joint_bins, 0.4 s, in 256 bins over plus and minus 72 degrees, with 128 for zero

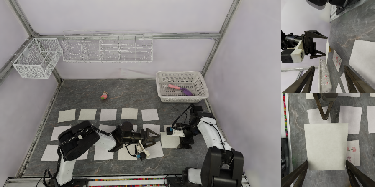R joints -10 78 51 -67 -22 -99, 204 -274 87, 0 39 -92, 100 -2 -1, 88. L joints -54 118 48 56 36 92, 207 -149 88, -3 -98 -19, -12 19 -97, 71. Camera -109 -56 883, 63 -2 -78, -2 -100 1

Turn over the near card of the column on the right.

128 128 128 128 128 128 237 125 134 137 125 125 127 165
